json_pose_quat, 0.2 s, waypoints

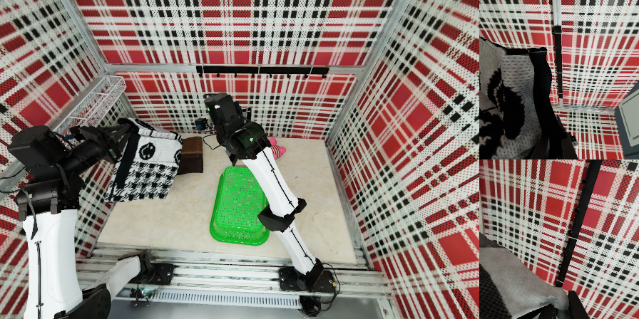R 430 -22 467, 96 -3 -29, 29 21 94, 9. L 296 277 497, 91 -41 -11, 10 -3 99, 9. Camera -90 -62 862, 62 3 -79, 4 -100 0
{"right": {"position": [0.430, -0.022, 0.467], "rotation": [0.472, 0.512, 0.616, 0.367], "gripper": 0.009}, "left": {"position": [0.296, 0.277, 0.497], "rotation": [0.565, 0.621, 0.408, 0.357], "gripper": 0.009}}

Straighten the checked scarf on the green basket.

{"right": {"position": [0.420, -0.001, 0.452], "rotation": [0.497, 0.507, 0.591, 0.383], "gripper": 0.000}, "left": {"gripper": 0.000}}
